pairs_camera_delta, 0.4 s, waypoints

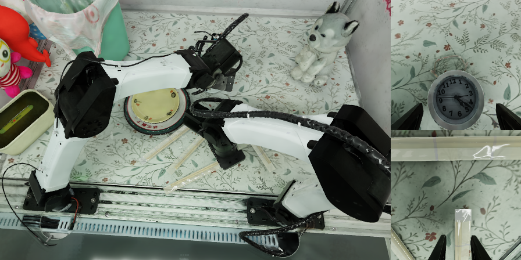R 90 73 720, 16 35 92, 45 81 -38, 28. L 56 -174 797, 17 -24 96, 97 21 -12, 91. Camera 717, -1 -43 -90

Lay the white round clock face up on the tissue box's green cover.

R: grip=+1 | L: position x=+1 y=-3 z=+43 rotation rx=-1.1 ry=-1.2 rz=+0.7 grip=+1
